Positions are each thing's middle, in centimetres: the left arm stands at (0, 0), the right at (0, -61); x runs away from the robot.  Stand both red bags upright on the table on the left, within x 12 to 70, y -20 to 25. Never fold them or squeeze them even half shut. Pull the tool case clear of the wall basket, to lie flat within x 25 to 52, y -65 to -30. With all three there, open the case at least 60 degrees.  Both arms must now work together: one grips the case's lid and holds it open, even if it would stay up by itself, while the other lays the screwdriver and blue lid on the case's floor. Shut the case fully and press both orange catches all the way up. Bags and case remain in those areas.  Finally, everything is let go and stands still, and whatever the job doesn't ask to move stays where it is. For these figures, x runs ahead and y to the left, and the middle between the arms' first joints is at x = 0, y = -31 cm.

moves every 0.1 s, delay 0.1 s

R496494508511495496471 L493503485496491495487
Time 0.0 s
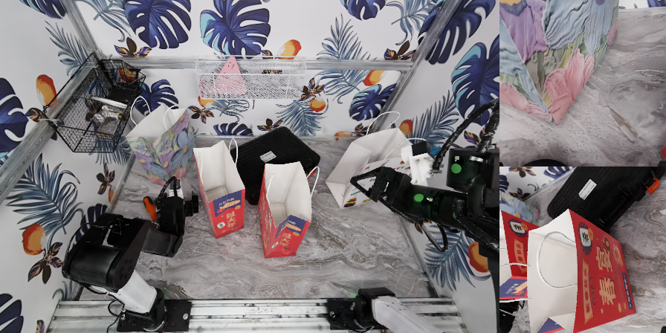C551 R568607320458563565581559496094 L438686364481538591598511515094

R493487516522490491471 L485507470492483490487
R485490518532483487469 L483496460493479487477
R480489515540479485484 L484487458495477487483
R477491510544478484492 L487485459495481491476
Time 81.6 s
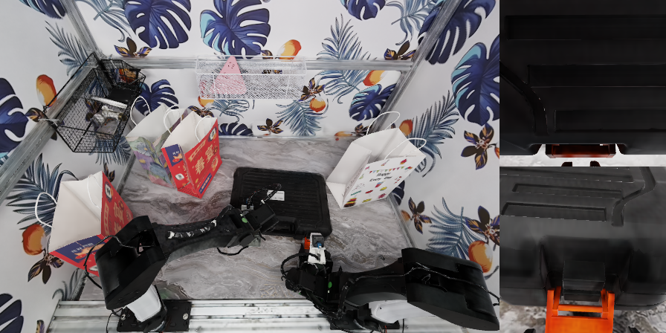C551 R557697319507545589600495495054 L502691326503594535600500491013

R502490503508502503500 L501499501
R504493502506502502500
R503493502506502502500
R503495501505502501500
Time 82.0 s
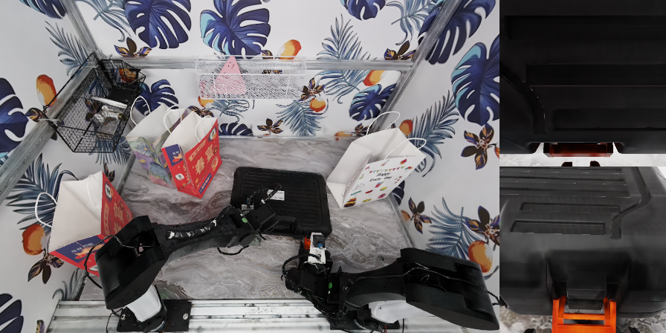C551 R556696320507541591600498493054 L502691326503593536600500491013

R502496500503501501500
R502499500
R502501500
hold
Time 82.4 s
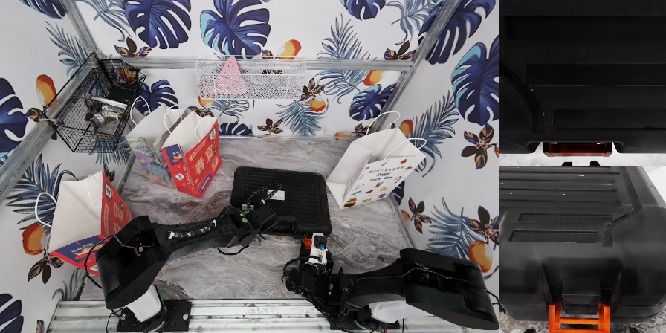C551 R557694320507538592600498493054 L502691326503593536600500491013

hold
hold
hold
R500500500500500500472
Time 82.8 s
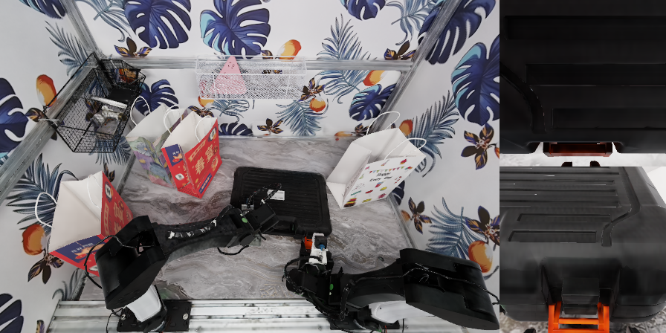C551 R557694320507538592600499493054 L502691326503593536600500491013

R500500500500500500472
R500500500500500500485
R501500500500500499493
R501500500500500499493
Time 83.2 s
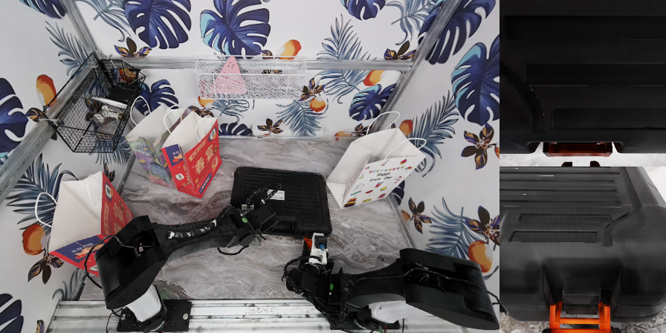C551 R557694320507538592600499493034 L502691326504593536600499491013

R501500500500500499493
R504509495489498496490 L496496494503498501500
R506517490478496492490 L492493488507496501500
R503516488469495494490 L488484480512496502506
R502516486463494495490 L482477473515497502506
R501514485458493497490 L481470466515499503525
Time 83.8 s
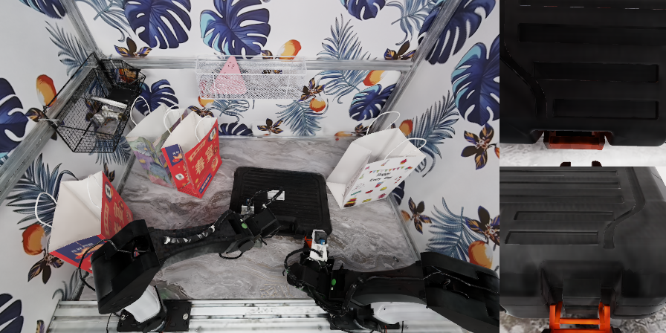C551 R557694320507549587600499492034 L503687326505588547600497494016

R500513484456493499490 L479472460513501505521
R500511483455493500490 L480481463508502507522
R499510482455493501490 L478490466504502509511
R499508482455493502490 L474505475499501512506
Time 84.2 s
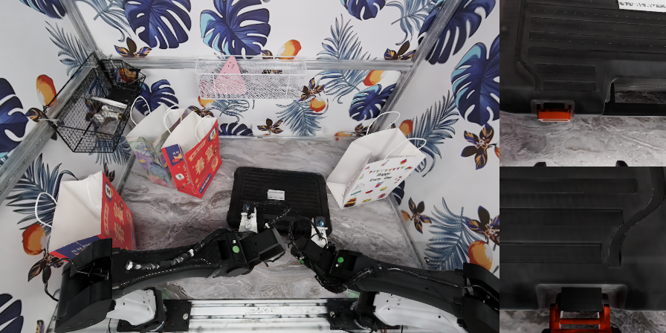C551 R557694321505576564600500492034 L507672320514575565599489492046

R500506482455494502490 L473514480495501513500
R500504485458495503490 L473518483493501514500
R500502489461497503490 L474519483492502513500
R499501493469498503490 L475519482492503513500
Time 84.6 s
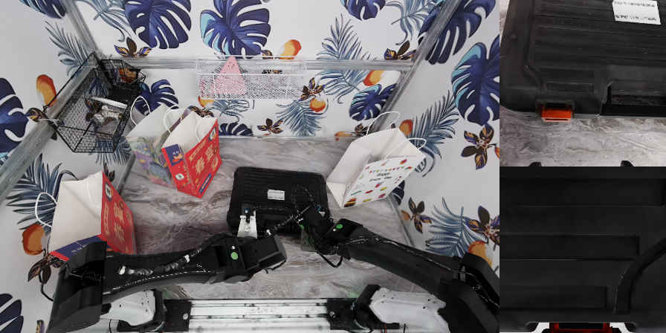C551 R557693322502595531600500492034 L506669318513572569599489493049

R499501497476499503490 L476519482492503513500
R499501497485499502521 L478518483492503513500
R499501496491499501521 L481516486492503511500
R498500495495499501515 L484512489494502509500
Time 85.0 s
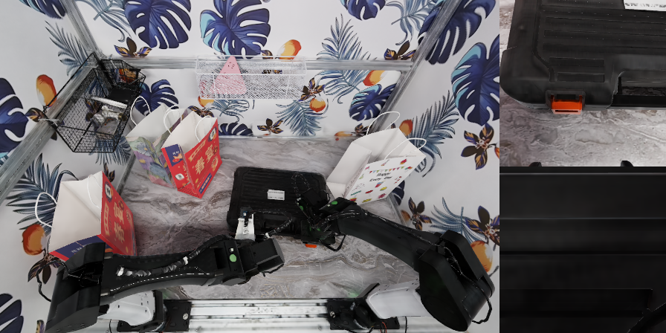C551 R557693322501599510600500491046 L503671316511574567599493492049

R495498496496499502500 L488509492495501507500
R495498497497499503500 L492504496497501505500
R495498498497499503500 L496502498
R496498494503503501500
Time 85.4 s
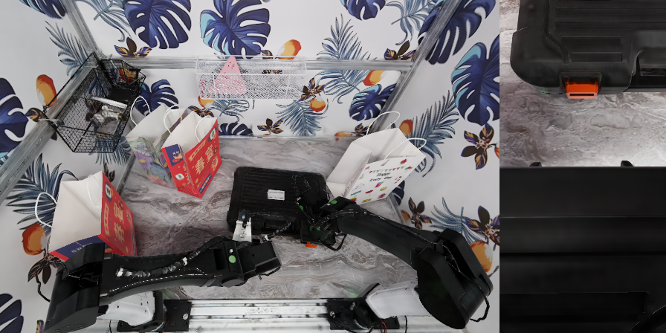C551 R557694322501600509600500491054 L500674314507578563600499491049

R498498490510507499500
R499498482517508497500 L501499501
R499497477522507497500 L501498502
R498496482526504498493 L501498502
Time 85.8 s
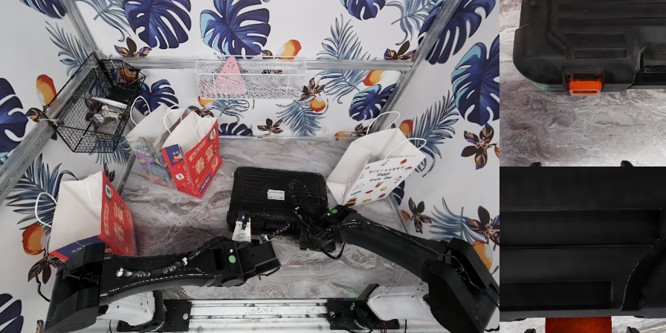C551 R556693316503599515600499491054 L500674313506578562600500491049

R497497488527503499493 L501498502
R500500496523503499489 L501499501
R502501503519503499493 L502498501
R503500507514505500470 L502498501
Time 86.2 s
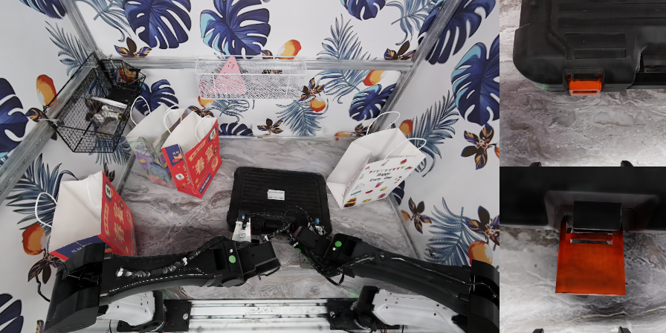C551 R555694309503594535600498495042 L500674313506578562600500491049

R503499508510505501473 L501499501
R501497507507504502486 L501499501
R502498506506503501500 L501499501
R502499504505502501500 L501499501
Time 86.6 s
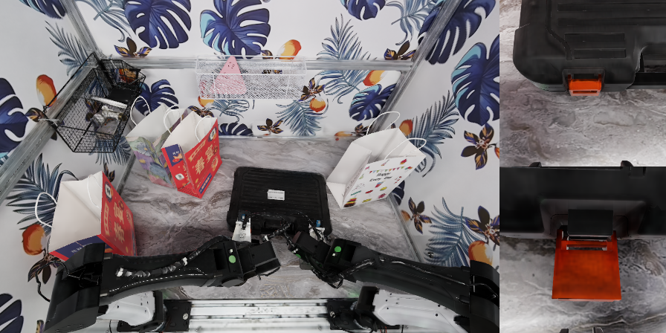C551 R555694310505591541600498493014 L500674313506578562600500490049

R502499504504502501500 L501499501
R502499502503502501500
hold
hold
